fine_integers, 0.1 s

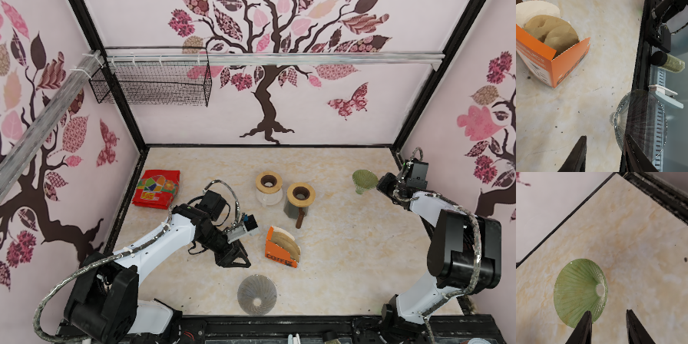R 437 -394 121, 73 -6 -68, -44 -80 -40, 32. L 167 95 127, -18 -68 -72, -87 -23 43, 33. Camera -152 57 885, 65 0 -76, 0 -100 0
43714,-39412,12097,-25666,8825,-11442,3240,16654,9543,12652,20005,-13110,3108,3255

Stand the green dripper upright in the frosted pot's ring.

44516,-39528,11582,-25260,8910,-11733,3182,15243,9198,12402,19605,-13072,2977,3166
